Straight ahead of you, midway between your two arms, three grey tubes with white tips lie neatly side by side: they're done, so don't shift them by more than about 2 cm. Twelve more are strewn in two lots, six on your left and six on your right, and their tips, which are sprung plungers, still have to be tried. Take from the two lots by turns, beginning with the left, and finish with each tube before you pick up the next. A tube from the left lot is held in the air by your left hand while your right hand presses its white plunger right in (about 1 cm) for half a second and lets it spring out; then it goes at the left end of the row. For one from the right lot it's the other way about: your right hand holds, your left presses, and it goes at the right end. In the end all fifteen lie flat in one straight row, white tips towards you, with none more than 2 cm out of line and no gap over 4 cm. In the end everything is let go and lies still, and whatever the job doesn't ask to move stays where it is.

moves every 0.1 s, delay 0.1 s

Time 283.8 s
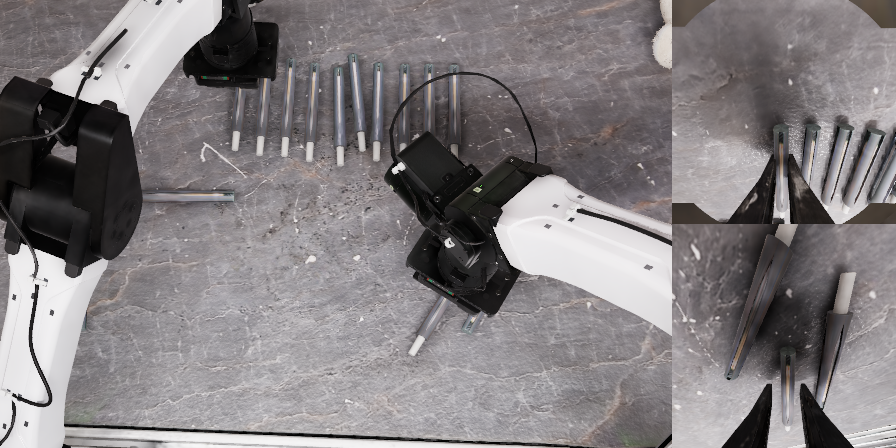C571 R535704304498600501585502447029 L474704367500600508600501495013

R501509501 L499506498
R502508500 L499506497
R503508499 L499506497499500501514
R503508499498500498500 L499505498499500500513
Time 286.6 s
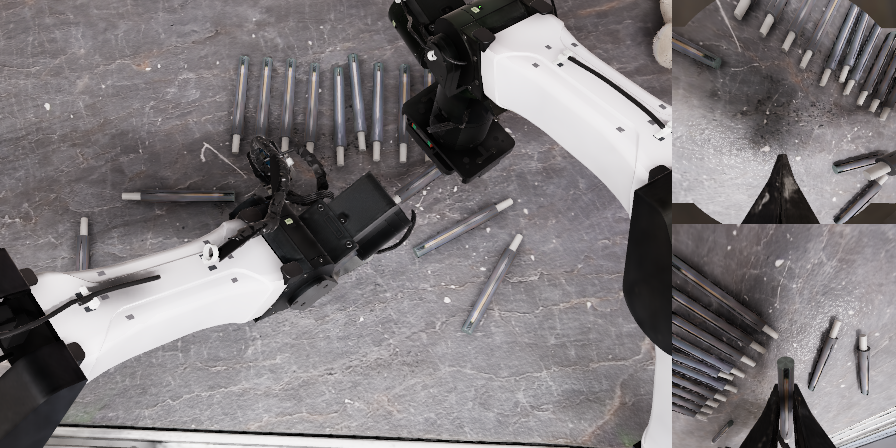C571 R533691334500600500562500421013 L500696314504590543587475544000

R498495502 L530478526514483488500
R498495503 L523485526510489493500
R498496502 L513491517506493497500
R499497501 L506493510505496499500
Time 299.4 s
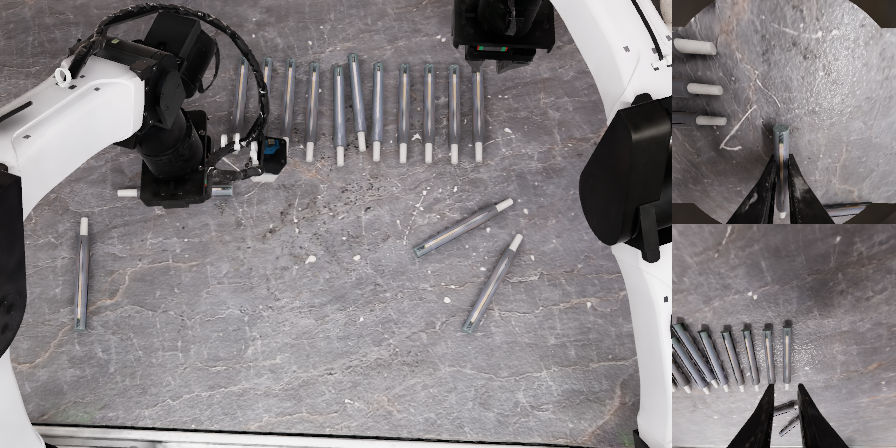C571 R546689363499600498600501496024 L463699330508600498505498400013

R489479468520517506476 L509464498498451503490
R474475475528520509476 L509479497496438505490
R460480478530522510490 L511486499497429505490
R454486477529523511500 L512488503498425505490
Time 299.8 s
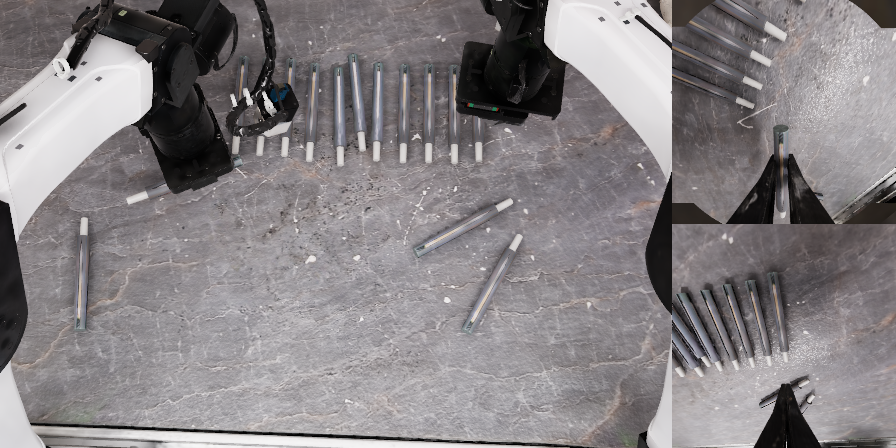C571 R544687346497600507598504482000 L468690331506600500546497411013

R454492476528525513500 L512492506499422505490
R455495475527526514500 L511496506499420505490
R454501475527527516500 L510497505501420505490
R451505476527528517500 L510495506502420505490
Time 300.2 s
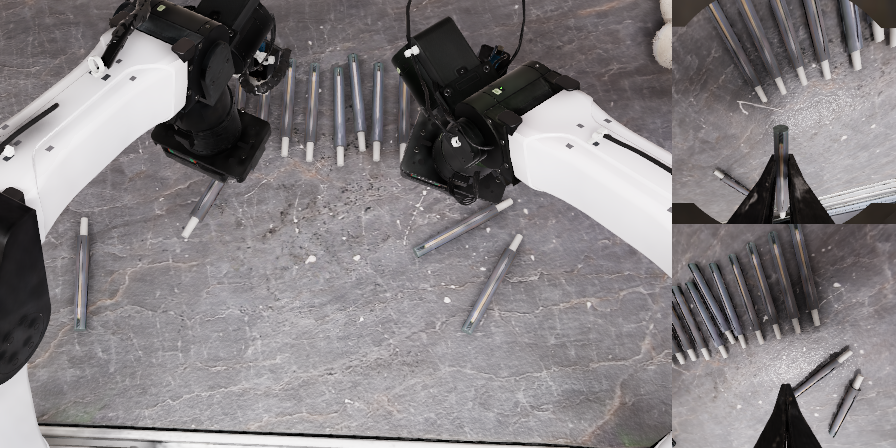C571 R531689332494597525594514470000 L473688332502600500590498456013

R449503479525527518500 L510495507504420505490
R447498484524525518500 L511495508505419505490
R453489495520522516500 L508498506505425505490
R462490501516518512500 L506499505505432505490
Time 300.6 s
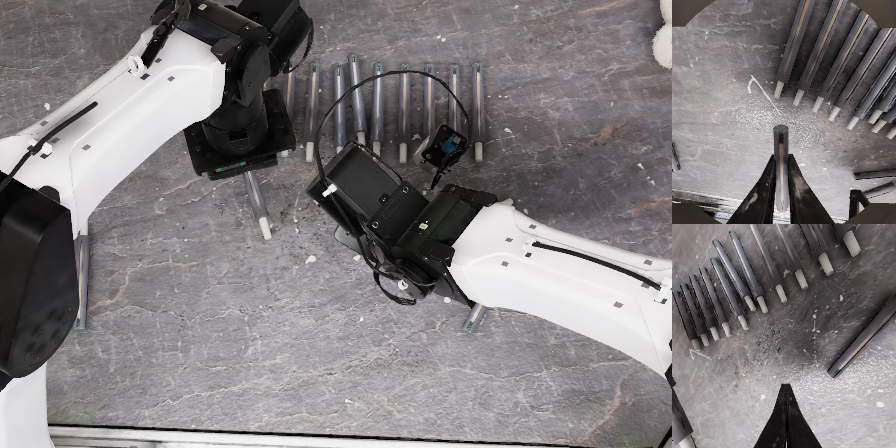C571 R515694319489589544586530459000 L479689334498600501596502529013

R478494507510514507500 L502499504505447504490
R485491511509510505500 L499497504504461504490
R491489511507507504500 L496496503503476504490
R494490510506505502500 L495495504503486504490
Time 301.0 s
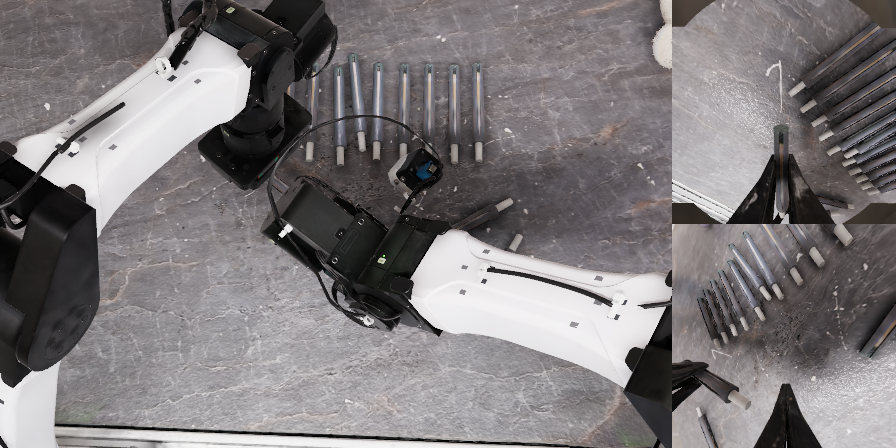C571 R505694317488584553577541452000 L482690334495600502563502577013

R495493508505504501500 L495495502502493504490
R496494507505503501500 L495495502501497504490
R498495506505502500500 L495495502501498504490
R498495506505502500500 L495496502501499504490
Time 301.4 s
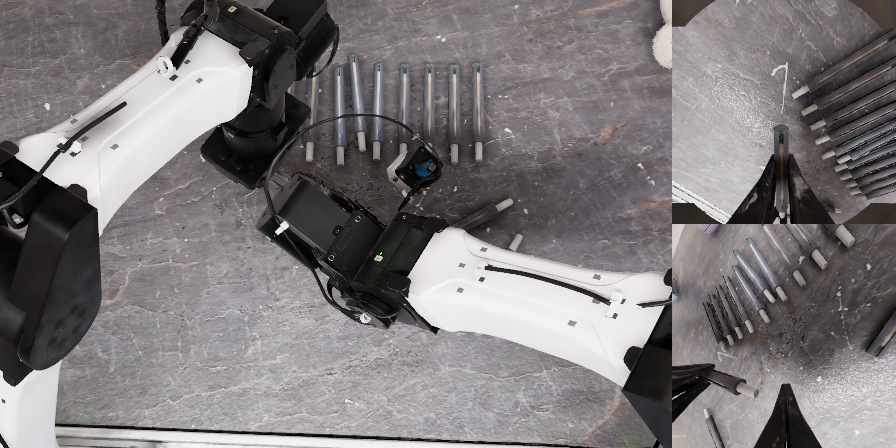C571 R504693318488583554576543451000 L481690335494600503557501582013

R498495505504502500500 L496497501501500503490
R497496504503501500500 L497498500
R498497503 L498499500
hold
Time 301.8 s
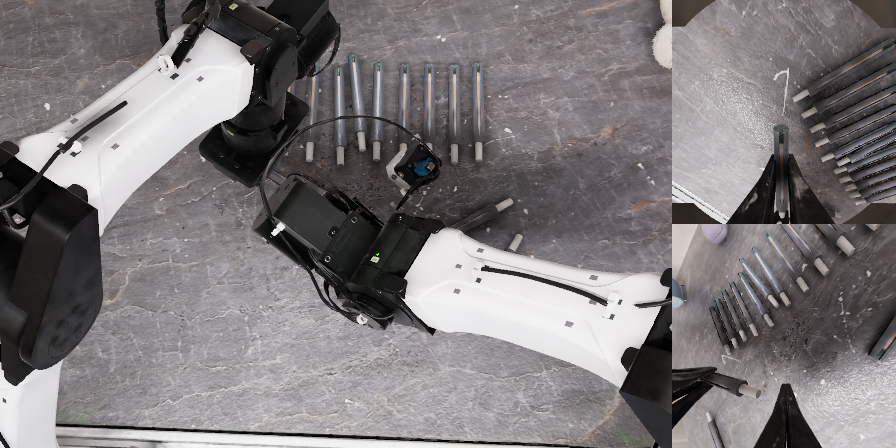C571 R504692320489581557575544451000 L480689335491600503556502583013

hold
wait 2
R496501501
R491501504
R482502510
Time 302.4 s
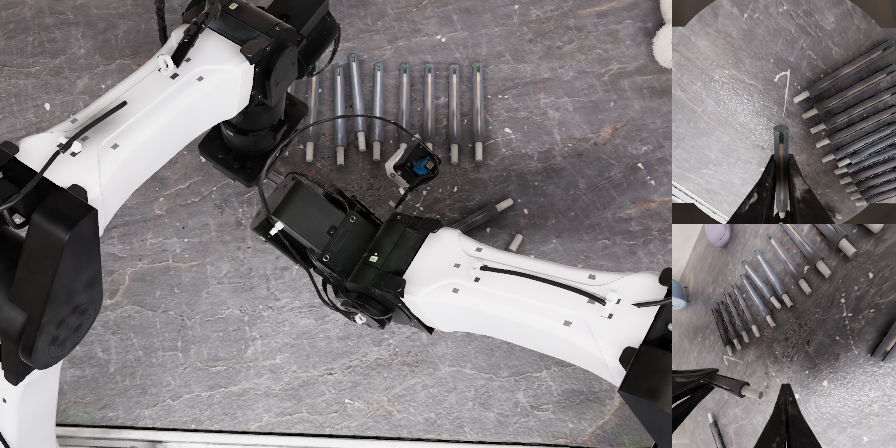C571 R503692320489581558575545451000 L480689335491600503556502583013

R475502514
R478502512
R485502509
R491499505 L504500499
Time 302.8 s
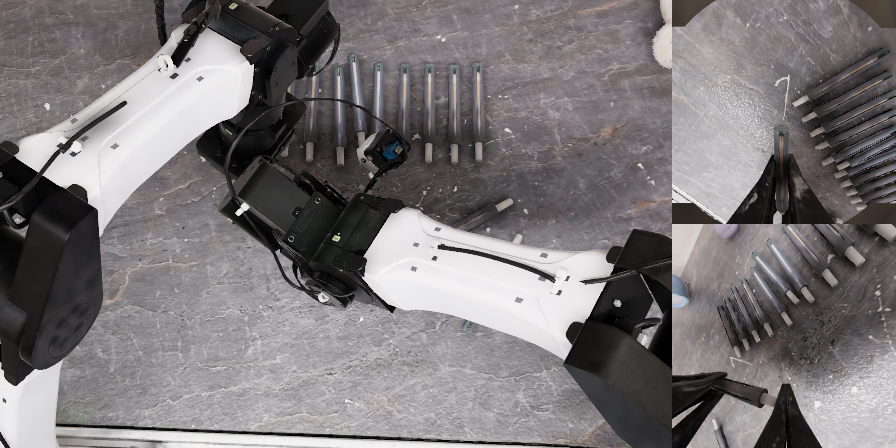C571 R497693324490581558575544451000 L479689336488599505556502583013

R494497504 L505500498499500497490
R495497503 L506500498499500497490
R495497503 L506500498499500497490
R494497503501500503500 L505500498499500497490
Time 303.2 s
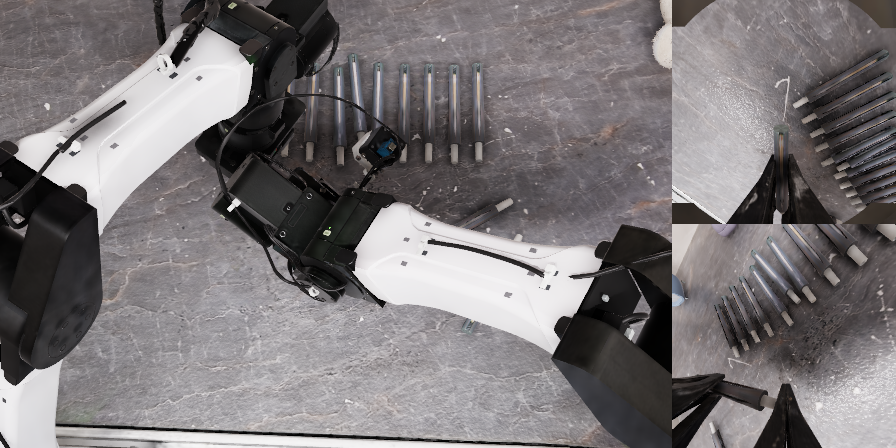C571 R496693325491582557576542451000 L479689336488599505556502583013

R494496503501500503500 L504500498
R494497503501499503500 L504500498
R494497503501500503500 L504500498
R494497503501499503500 L504500498
R494497503501499503500 L503500498
R494497503501499503500 L503500498
R494497503501500503500 L503500498
R494497503501499503500 L503500498
R494497503501499503500 L503500498
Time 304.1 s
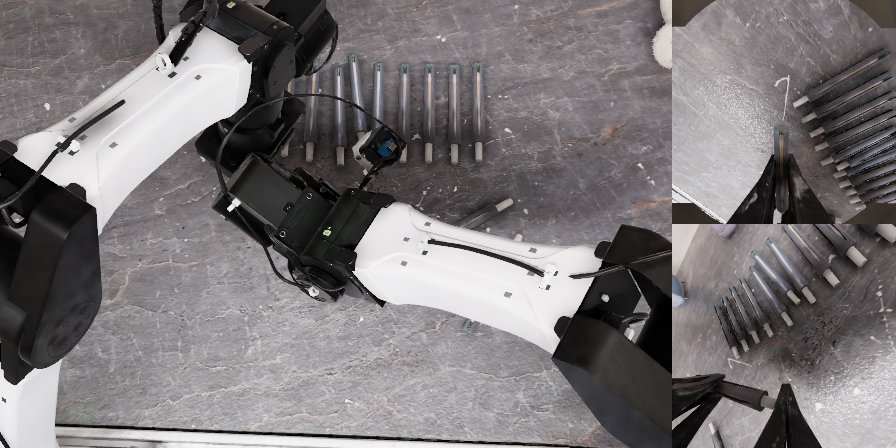C571 R496693325492582557576542451000 L479689336489599505555502583013

R495497502 L503500498
R494497502500500503500 L503500498
R494497501500500503500 L503500497
R495497501 L503500497
R495497501 L503499497
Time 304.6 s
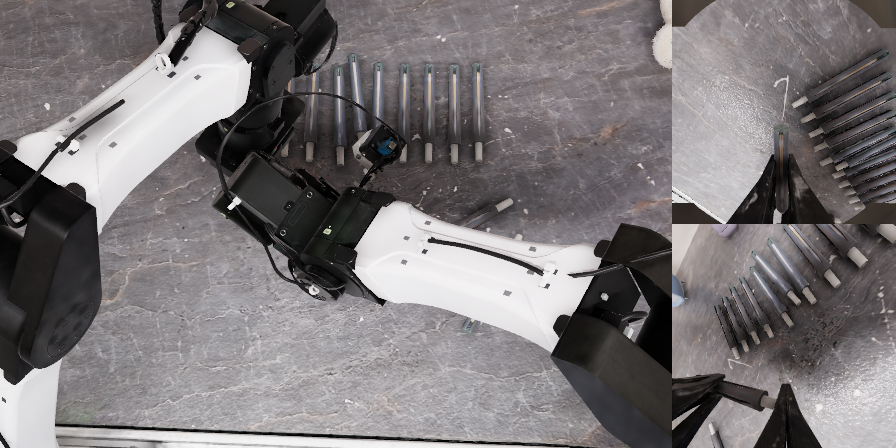C571 R496693325491582557576542451000 L479689336489599505555502583013

R495496501 L503499498
R495496502 L503499498
R502496497 L503499498
R509496493 L503499498
R526496484501497501500 L503499498
R542495475500495498500 L503499498
